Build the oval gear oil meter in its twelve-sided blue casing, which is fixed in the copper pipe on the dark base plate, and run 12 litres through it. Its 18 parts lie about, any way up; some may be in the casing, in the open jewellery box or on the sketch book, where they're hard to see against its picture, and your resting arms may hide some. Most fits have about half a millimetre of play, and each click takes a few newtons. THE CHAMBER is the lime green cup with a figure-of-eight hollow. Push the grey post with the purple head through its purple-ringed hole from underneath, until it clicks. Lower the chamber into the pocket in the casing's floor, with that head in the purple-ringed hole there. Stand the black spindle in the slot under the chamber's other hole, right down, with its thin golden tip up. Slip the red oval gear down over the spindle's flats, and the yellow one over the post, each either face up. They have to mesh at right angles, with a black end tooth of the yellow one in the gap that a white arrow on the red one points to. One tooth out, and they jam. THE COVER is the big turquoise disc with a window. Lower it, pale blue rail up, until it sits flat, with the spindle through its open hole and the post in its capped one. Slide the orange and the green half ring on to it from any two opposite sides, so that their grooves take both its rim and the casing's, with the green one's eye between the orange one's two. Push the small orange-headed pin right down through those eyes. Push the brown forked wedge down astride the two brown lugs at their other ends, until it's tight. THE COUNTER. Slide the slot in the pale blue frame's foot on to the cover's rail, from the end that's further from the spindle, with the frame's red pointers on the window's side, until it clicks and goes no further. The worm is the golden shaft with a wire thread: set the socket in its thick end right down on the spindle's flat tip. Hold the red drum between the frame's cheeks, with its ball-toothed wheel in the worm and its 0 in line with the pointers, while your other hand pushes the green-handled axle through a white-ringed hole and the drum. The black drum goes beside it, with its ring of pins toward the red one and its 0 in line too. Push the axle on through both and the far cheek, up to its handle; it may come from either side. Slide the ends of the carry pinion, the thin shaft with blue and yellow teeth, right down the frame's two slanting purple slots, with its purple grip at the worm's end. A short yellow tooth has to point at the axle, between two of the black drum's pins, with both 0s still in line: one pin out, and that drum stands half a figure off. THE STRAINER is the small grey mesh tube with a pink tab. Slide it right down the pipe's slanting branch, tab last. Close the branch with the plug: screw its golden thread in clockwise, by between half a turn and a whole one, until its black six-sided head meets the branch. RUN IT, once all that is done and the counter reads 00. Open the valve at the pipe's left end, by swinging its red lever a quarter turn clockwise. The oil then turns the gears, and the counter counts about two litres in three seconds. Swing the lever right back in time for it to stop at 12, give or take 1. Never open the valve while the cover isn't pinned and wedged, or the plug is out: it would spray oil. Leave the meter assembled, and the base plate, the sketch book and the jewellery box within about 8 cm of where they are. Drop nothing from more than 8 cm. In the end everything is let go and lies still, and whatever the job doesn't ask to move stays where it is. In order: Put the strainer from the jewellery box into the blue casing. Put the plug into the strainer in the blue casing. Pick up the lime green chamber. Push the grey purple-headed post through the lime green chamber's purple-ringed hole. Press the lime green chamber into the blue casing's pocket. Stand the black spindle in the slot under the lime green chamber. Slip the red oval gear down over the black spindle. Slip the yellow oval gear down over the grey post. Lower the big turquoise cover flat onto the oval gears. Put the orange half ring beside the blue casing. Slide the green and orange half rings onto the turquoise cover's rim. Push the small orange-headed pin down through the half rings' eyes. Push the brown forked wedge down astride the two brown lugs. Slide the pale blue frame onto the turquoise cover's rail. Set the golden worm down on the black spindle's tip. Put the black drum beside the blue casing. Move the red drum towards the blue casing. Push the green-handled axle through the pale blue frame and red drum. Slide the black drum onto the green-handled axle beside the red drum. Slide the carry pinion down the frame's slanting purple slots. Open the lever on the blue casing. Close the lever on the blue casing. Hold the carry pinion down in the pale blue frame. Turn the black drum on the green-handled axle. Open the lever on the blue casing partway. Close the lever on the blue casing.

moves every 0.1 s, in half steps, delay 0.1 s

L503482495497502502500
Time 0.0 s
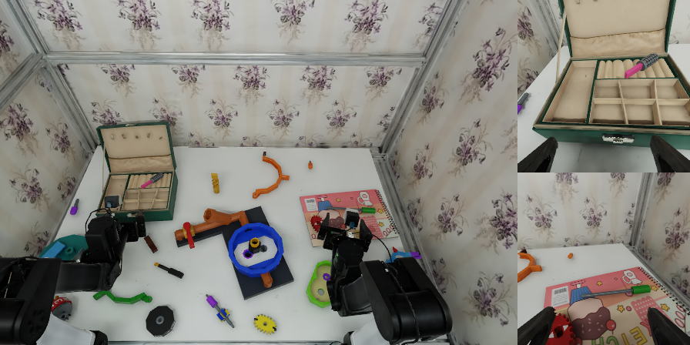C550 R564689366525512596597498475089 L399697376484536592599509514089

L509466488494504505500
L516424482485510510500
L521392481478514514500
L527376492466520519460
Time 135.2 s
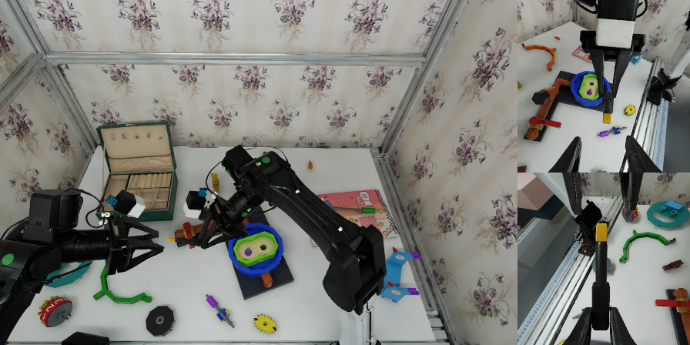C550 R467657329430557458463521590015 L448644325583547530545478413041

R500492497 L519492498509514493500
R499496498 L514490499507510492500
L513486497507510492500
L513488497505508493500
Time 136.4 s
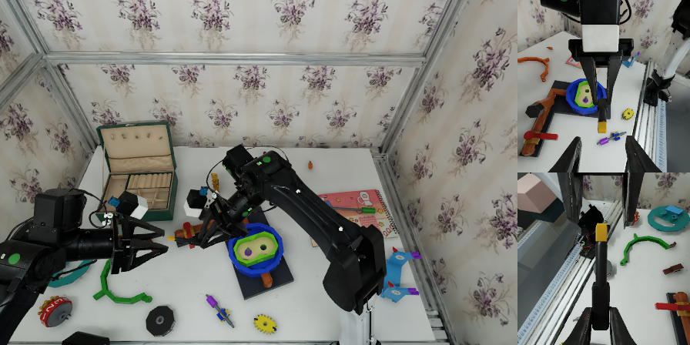C550 R467656329429556457461520590015 L451643324587542527538480410041

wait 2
L511506504
L521512507
L527514512
L523514520500492503500
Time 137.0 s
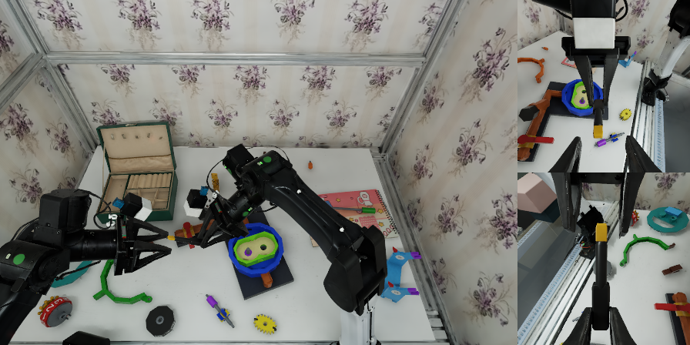C550 R467655329429555457461520590015 L454644323588542524535479409041

L513506523501490502500
L509506524501490502500
L507506522501490502500
L509508518501490504500
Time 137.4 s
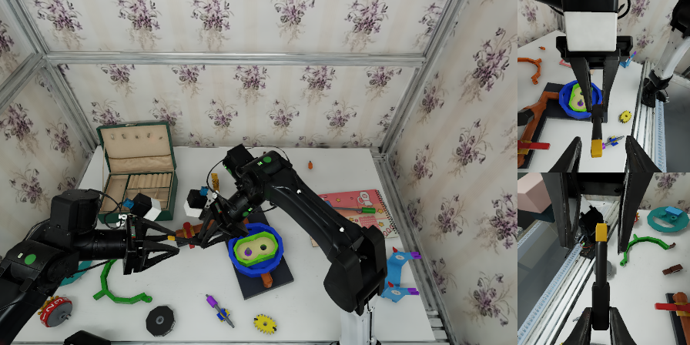C550 R467655329429555457461520590015 L457646325588542524535479409041

L511508517501492504500
L510508520502490503500
L505508519501490502500
L504508518500490503500
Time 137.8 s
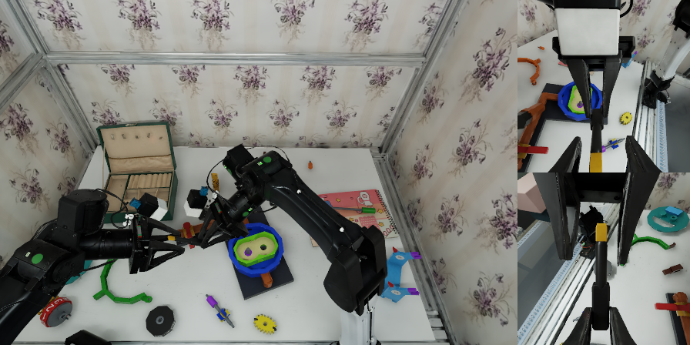C550 R467655329429555457461520590015 L459647325587542524535479409041

L502504519501492502500
L501502514502492503500
L498502514502492503500
L499500511502492503500
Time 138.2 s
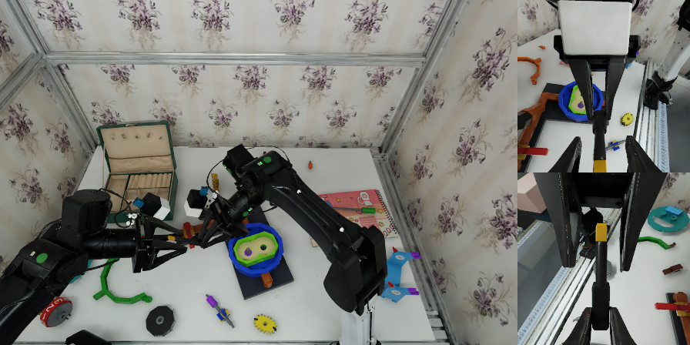C550 R467655329429556457461520590015 L460648326587542524536479409041

L499500511501494502500
L497500510501494502500
L497500510
L498500507
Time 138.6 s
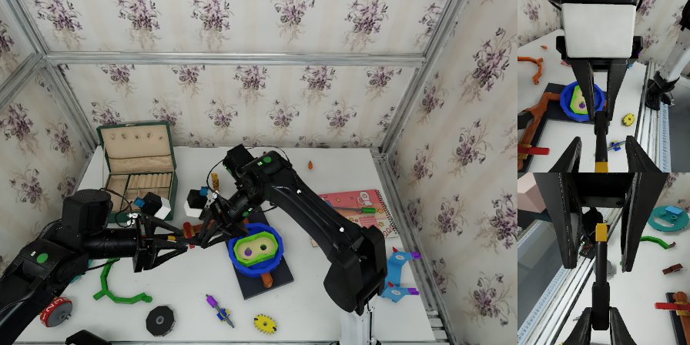C550 R467655329429556457462520590015 L460648327587543526537479410041

L498500504
hold
hold
hold
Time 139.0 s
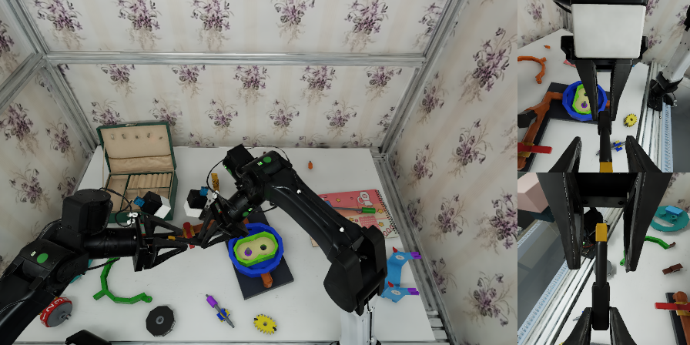C550 R467655329429556457462520590015 L459648327586543527539480410041

L500500500500500500468
L500500500500500500468
L500500500500500500484
hold
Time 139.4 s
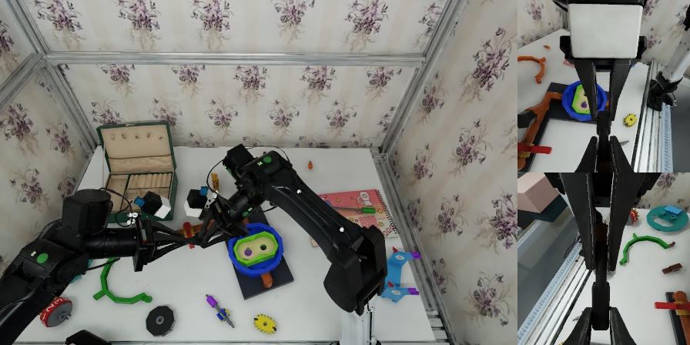C550 R467656329429556458462520590015 L460648327586543527539480410010

hold
hold
L500500500500500500491
L500500500500500500491
L500500500500500500491
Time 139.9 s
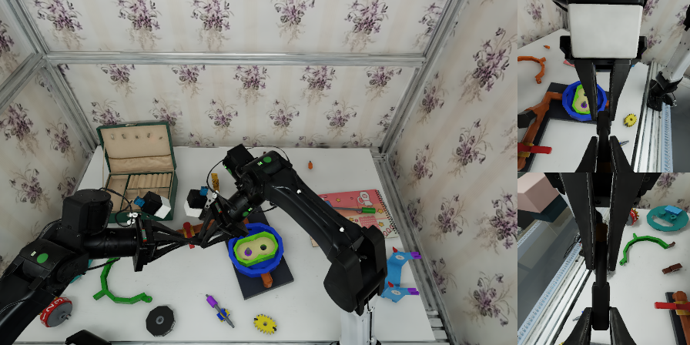C550 R467656329429556458462520590015 L460648327586543527539480410010

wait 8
R502500499498500501516
R502500499498500501516
R502500499498500501514
R499496498
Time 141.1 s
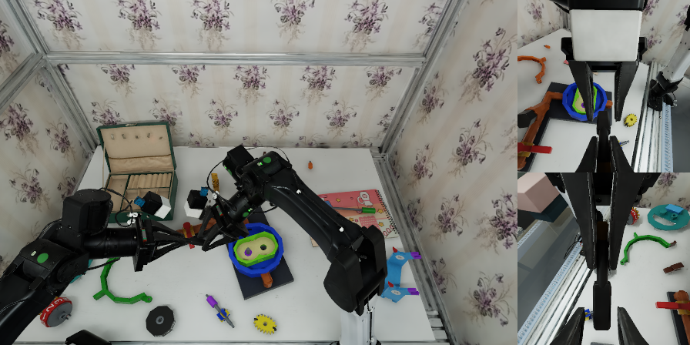C550 R467656329429556457462521590030 L460648327586543527539480410010

R497494500
R497496500
R511486507
R524476514
R534466521
R538464526
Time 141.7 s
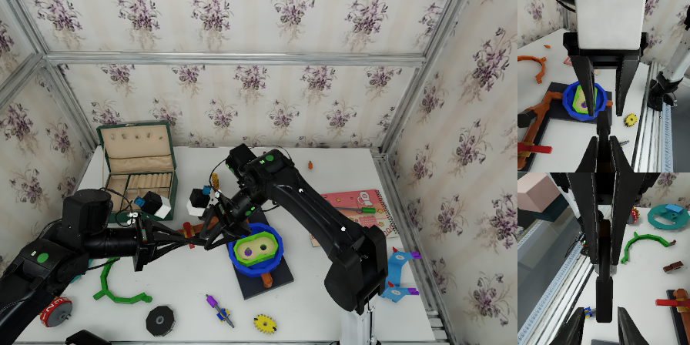C550 R470654330429556458462520590030 L460648327586543527539480410010

R539478508508508494500
R538496493515518486500
R543508484522526480500
R545502490535532480500
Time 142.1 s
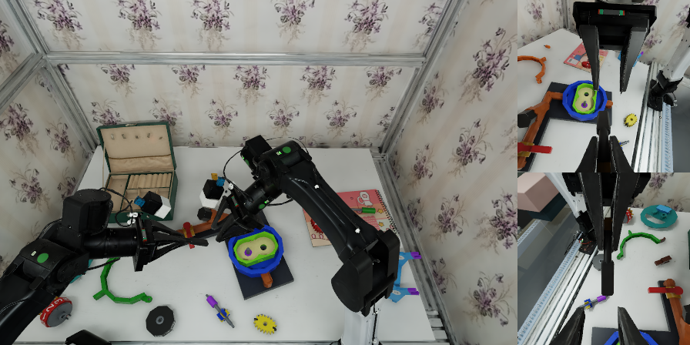C550 R477650330427558463467517593030 L460648327586543527539480410010

R541510501541536481500
R537528512540540479500
R534546521540542479500
R537552527541544481500
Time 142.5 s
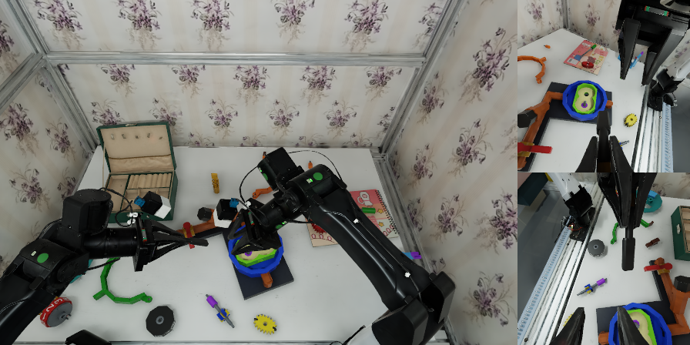C550 R486651324429569484481503598030 L460648327586543527539480410010

R532548531540542484500 L524512511499502511492
R529540533539540485500 L547528524496504521492
R521532537536536487500 L557532534498504527492
R521534537534536488500 L560528547499500531492
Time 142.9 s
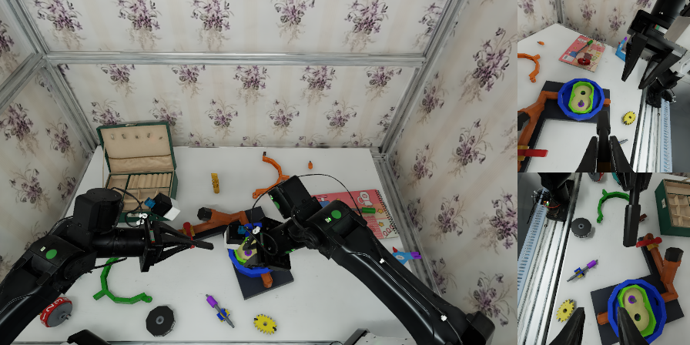C550 R492659321435576505495489599030 L464651327585549522536479409009

R522536534533536490500 L559524553502496532492
R523534530534536491500 L560508547506498531492
R525530531534536491500 L561512549505498532492
R525530531535536493500 L561522549502498534492
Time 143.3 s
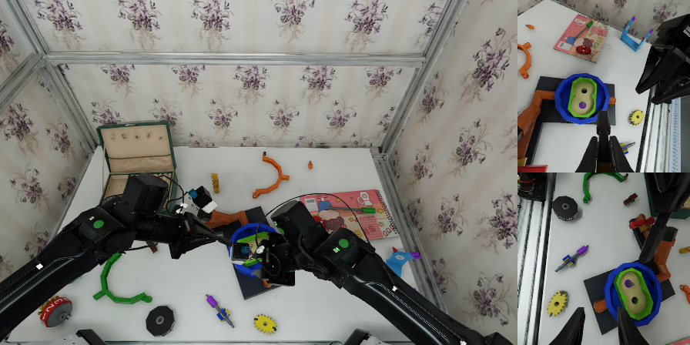C550 R497667320442579521505477597030 L476656334576562518536482409009

R526530533535538493500 L557528547502498534492
R526532530535538493500 L555532544501500537492
R527528532536540494500 L553534542500500538492
R526524533535538496500 L551532539500502538492
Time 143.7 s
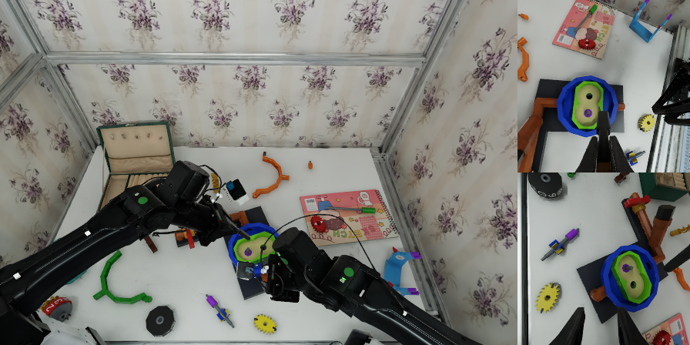C550 R502675318450579537512464593030 L488661342566573517537487408009

R527524532538540496500 L548544536498502540492
R531524529540542496500 L543554532496504544492
R528518529536540497500 L533554525496504541492
R531512529537542499500 L522562518496504544492
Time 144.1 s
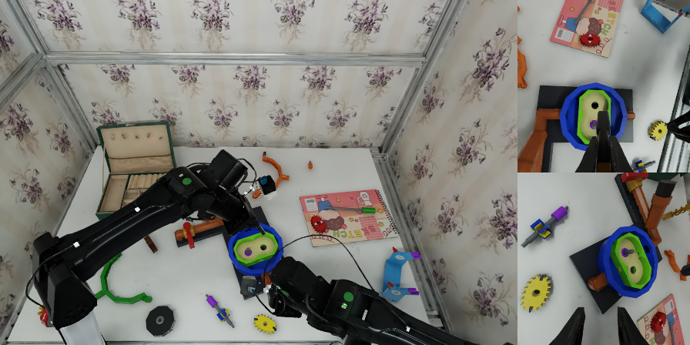C550 R507684317460576551518452586030 L500666349554583514537492407009

R529504531537540502500 L509566511495504542492
R528504526535538503500 L505560509495504539492
R524498527531534504500 L497554505496504534492
R517490528528532506500 L490548500496504531492
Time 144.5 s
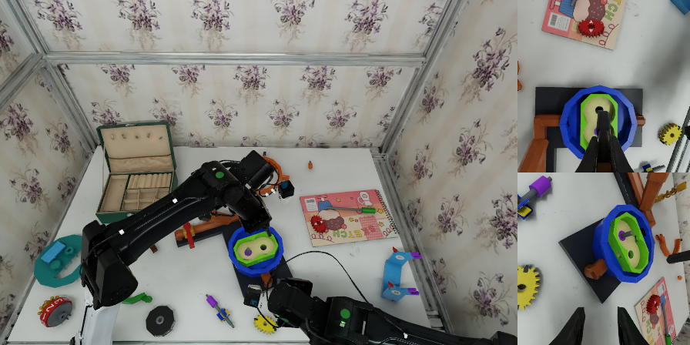C550 R512690316470571563524441577030 L506674352541590512536496407009

R513488526525528506500 L485542497498504527492
R510488523523524507500 L488536497497504522492
R509488521521522507500 L488534497498504520492
R508488519521520507500 L489532499499504518492
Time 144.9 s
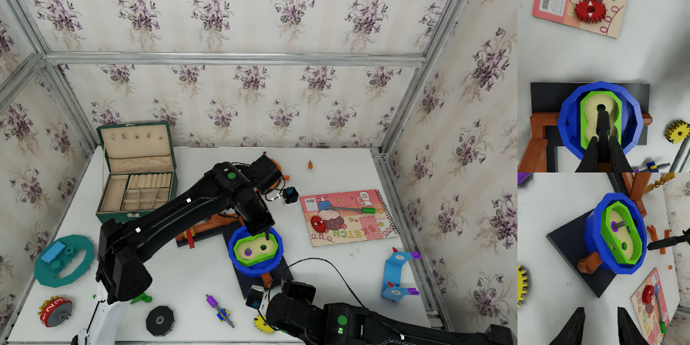C550 R515691317476567570529436571030 L506679352533594510536498407009

R506488518519520505500 L489530499499504518492
R507488515519518505500 L492530499498504517492
R507490515518518504500 L493528498498504517492
R507488515517516505500 L490524497498502514492
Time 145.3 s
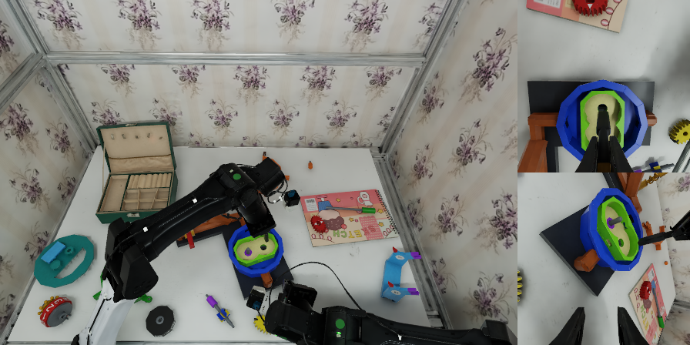C550 R515691317478564573531433568030 L506682352529595510535499406009

R505488516514514505500 L489518496498502514492
R505486516514512505500 L489514496499502511492
R504486515512510503500 L489512496499502511492
R502486516512510503500 L489514496497502510492
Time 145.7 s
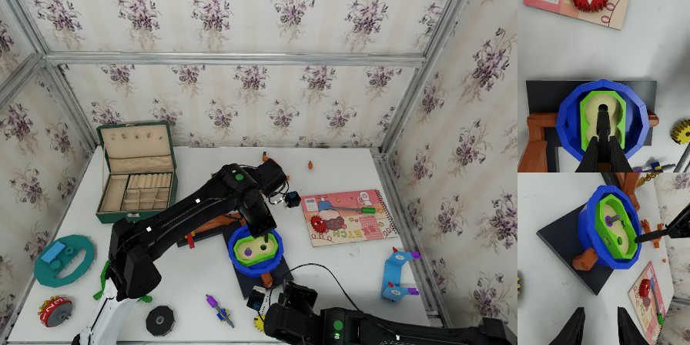C550 R516692317479563575532433566030 L506683353528596509535499406009

R502486516512510503500 L491514495499502508492
R501488514511510504500 L492512496499502508492
R500488510508506504500 L495508497499502506492
R498492507505504503500 L496506498
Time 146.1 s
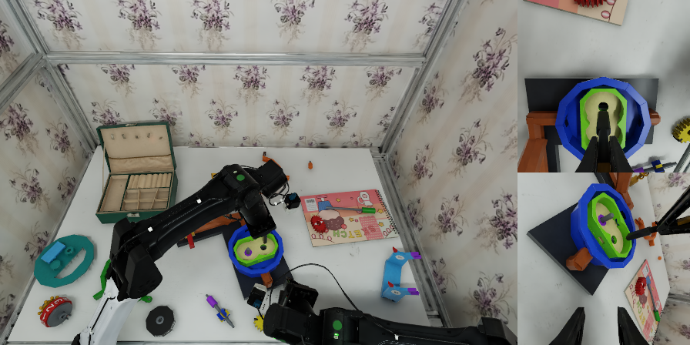C550 R516691318482561577535430563030 L505684352525596509534500406009

R497496502
hold
hold
hold
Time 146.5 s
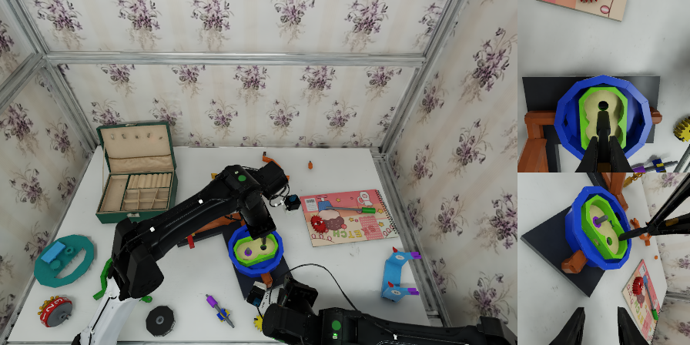C550 R516690319482559579537430561030 L505685352524597509534500406009

hold
L501508502
L501516502
L500524500
L502524499
L504514502
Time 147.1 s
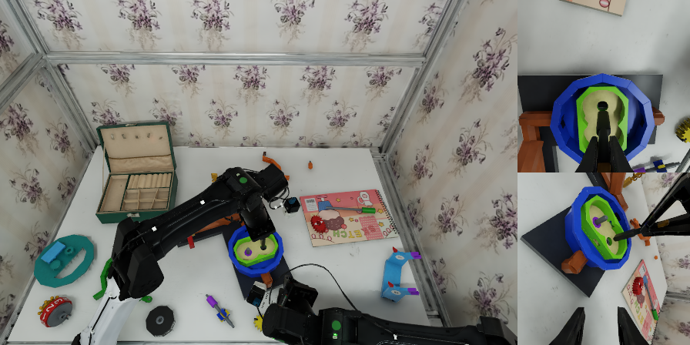C550 R516690319482558579537430561030 L504688352522597507534499406009

L505508503
L507508502
L504508502
L504500502
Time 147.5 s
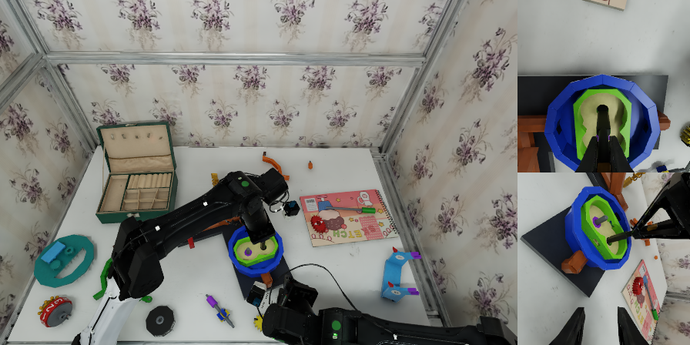C550 R516690319482558579537430561030 L504692352522597507534499406009

L506494501
L504494502
L504494502
L504494502
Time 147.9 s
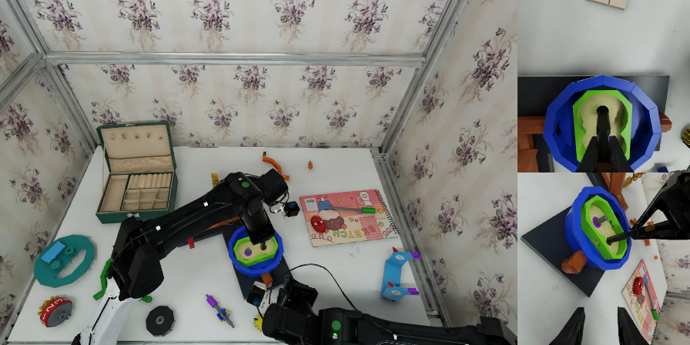C550 R516690319482558579537430561030 L504692352522597507534499406009

L503492500
L502488499
L502486499
L502484499
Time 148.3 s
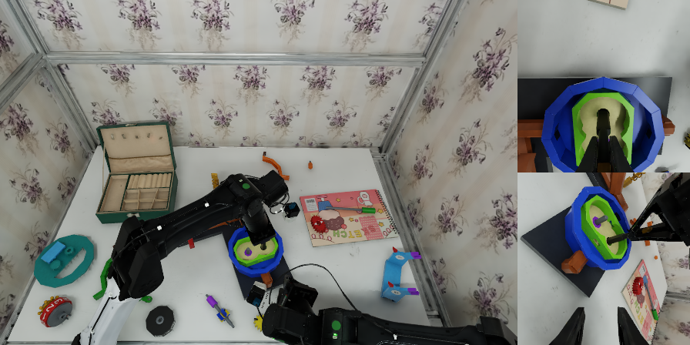C550 R516690319482559579537430561030 L505693352522597507534499406009

L502482499
L500486497
L499492498
hold
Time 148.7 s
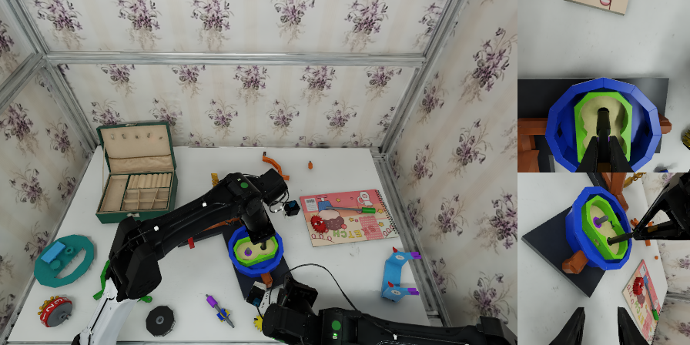C550 R516690319482559579537430561030 L505691352524597509534500406009

L499506498
L499506498
L500506500
hold
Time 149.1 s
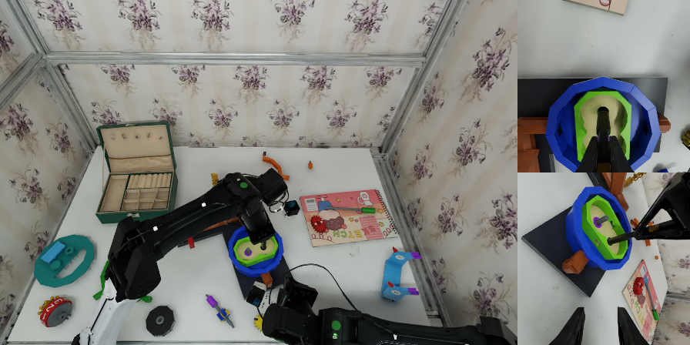C550 R516690319482559579537430561030 L505691352524597509534500406009

hold
hold
L500504503499498498492
L500504503
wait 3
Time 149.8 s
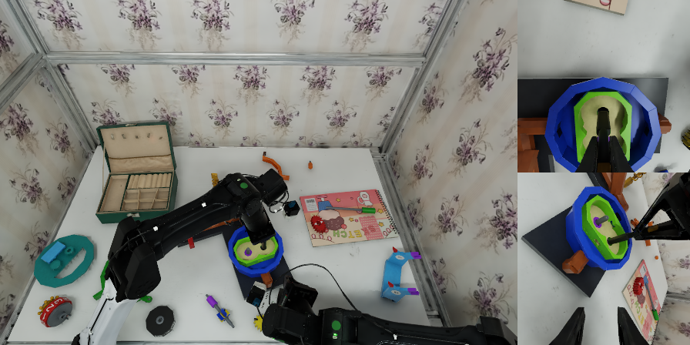C550 R516690319482559579537430561030 L505691352524597509534500406009

hold
hold
hold
hold
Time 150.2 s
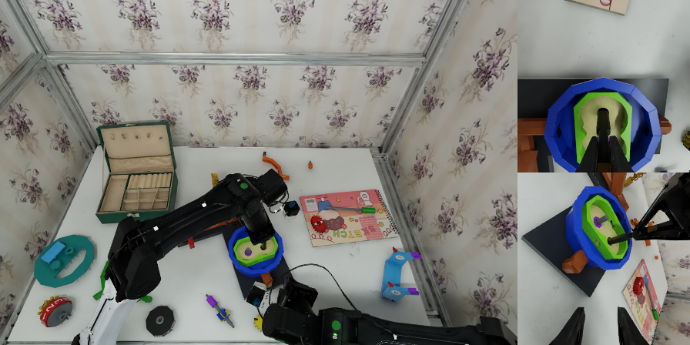C550 R516690319482559579537430561030 L505692352524597509534500406009

hold
L500500500
L500502503
L500504503
L500506503
L498508501
L498508501
L498514501
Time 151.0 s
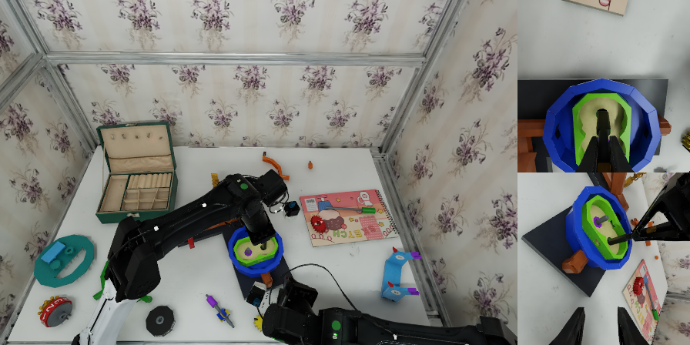C550 R516690319482559579537430561030 L505692352525597508534500406009

L500520503
L500524503
L501530502
L501532502
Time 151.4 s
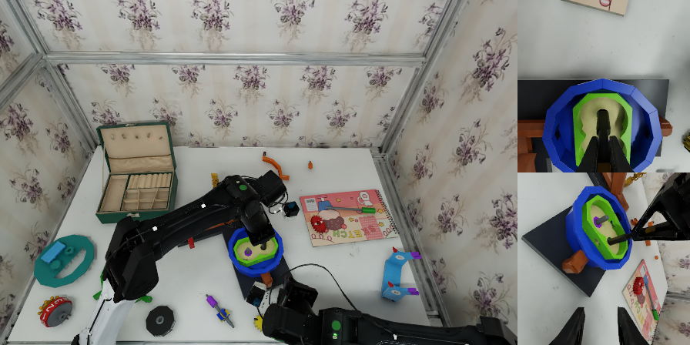C550 R516690319482559579537430561030 L505693352525596509534500406009

L502526503
L502524503
L503528500
L503526500
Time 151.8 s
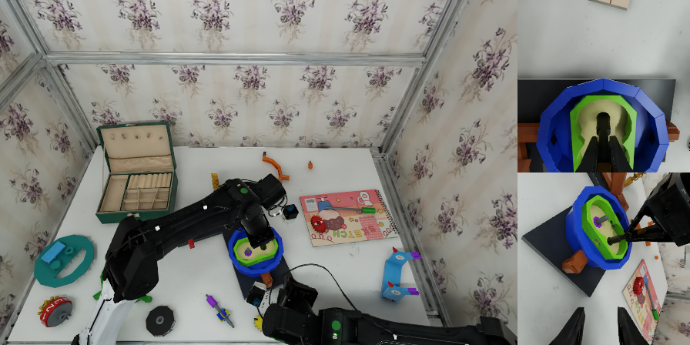C550 R516690319482559579537430561030 L505696352524597509534500406009

L503518500
L503510500
L503508500
L503508500
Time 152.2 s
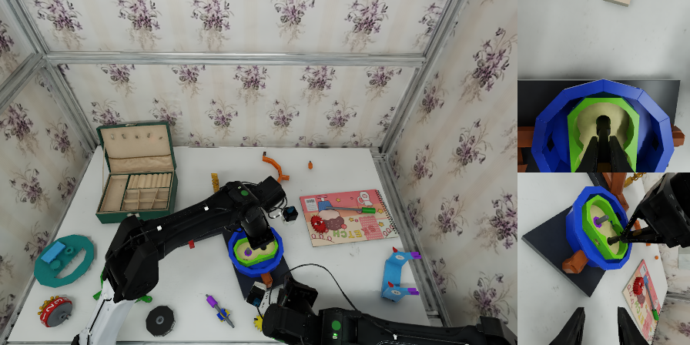C550 R516690319482559579537430561030 L505698352524597509534500406009

L503508500
L503508500
L503508500
L503508500
L503506500
L503506500
L503506500
L501506502
L501506502
L503506500
L503506500
L503504500
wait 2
L501500502
L498498501
L498498501500500500514
L500498500500500500513
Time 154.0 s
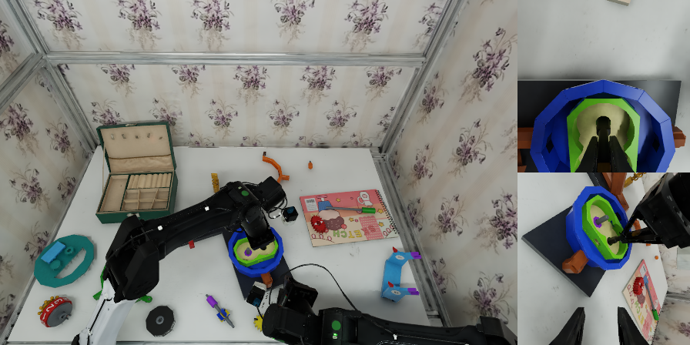C550 R516690319482559579537430561030 L505698352524597509534500406010

L500498500500500500511
L496494501
L493490501
L493490501
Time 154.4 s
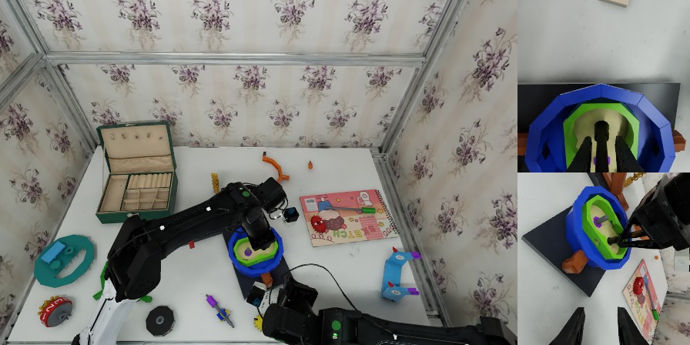C550 R516690319482559579537430561030 L506700352525596508534498406021

R506478508496504501500 L487474500
R512456516492508503500 L482458499
R514430525488510504500 L482446499
R516414530487512505500 L479442499
R518414529484510505500 L478440497
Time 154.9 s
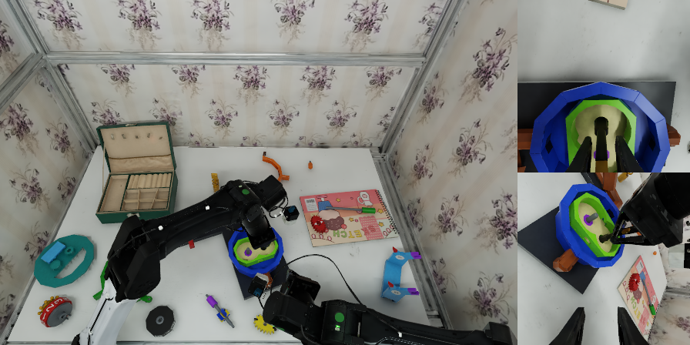C550 R518684322485561578540432561030 L506697352525597507534498406021

R522422531481508502534 L468448497503496500500
R523430530479508499534 L462454500504492499500
R523434530477508500518 L457456501506490498500
R523438533476508501500 L440462498506482498500
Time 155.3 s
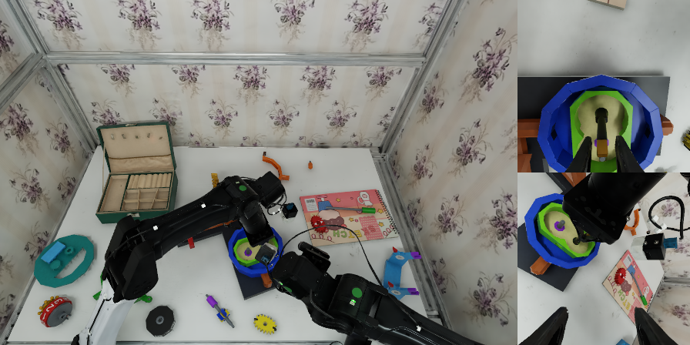C550 R522669329490566574549438561064 L503693351524597507535498406021

R527440537475508504500 L428466498509476498500
R528442539475508504500 L419466500510472497500
R529446543474510505500 L415460505513470495500
R530452548471510508500 L415458508515468493500
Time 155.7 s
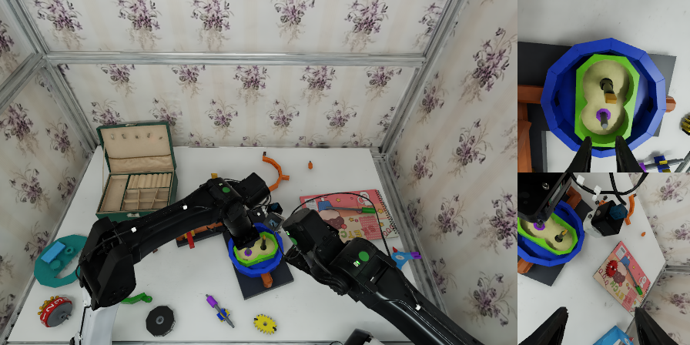C550 R527659337497574567556446563064 L493691349522597509544498410021

R530462548471512508500 L418462509515468493500
R533474548469512509500 L422466508513468495500
R532484551467514510500 L427472507513470495500
R528492542472512509500 L437476507512474496500
